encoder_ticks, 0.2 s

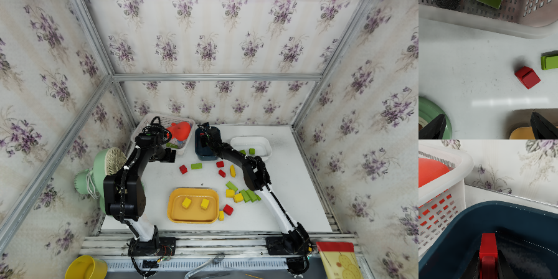R joints 32 161 132 2 5 7, 612 87 49, 80 42 -43, 43 -90 -8, 15. L joints -3 99 83 -60 1 1, 369 287 141, 26 -1 -97, -5 -100 0, 89. Camera -123 64 889, 64 -1 -77, -1 -100 1
2413,3877,3553,2067,2108,2126,15,2011,3171,2992,1368,2057,2057,89

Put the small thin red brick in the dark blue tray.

2412,3881,3558,2065,2107,2124,0,2011,3171,2992,1368,2057,2057,89
